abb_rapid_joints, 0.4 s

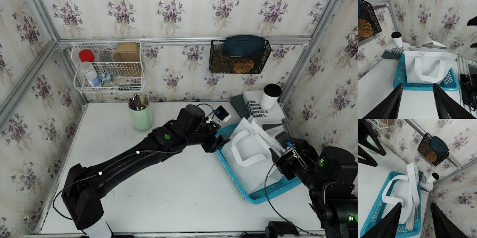R joints -3 35 62 -51 -9 -38, 206 -283 345, 92 14 -36, 32 -79 52, 55. L joints -51 97 88 -17 15 6, 291 -120 298, 36 -83 -43, -92 -40 0, 55. Camera -145 35 886, 65 -1 -76, -1 -100 0
T_ROB_R: MoveAbsJ [-3.2,34.6,62.3,-50.7,-9.4,-38.1], vmax, fine, tool0;
T_ROB_R: g_MoveTo 54.7;
T_ROB_L: MoveAbsJ [-51.3,96.5,87.7,-17.4,15.1,6.2], vmax, fine, tool0;
T_ROB_L: g_MoveTo 54.6;

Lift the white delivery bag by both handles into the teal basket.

T_ROB_R: MoveAbsJ [-5.1,33.8,64.1,-53.6,-12.0,-38.9], vmax, fine, tool0;
T_ROB_R: g_MoveTo 54.4;
T_ROB_L: MoveAbsJ [-50.5,94.2,89.7,-21.8,16.5,6.7], vmax, fine, tool0;
T_ROB_L: g_MoveTo 55.4;
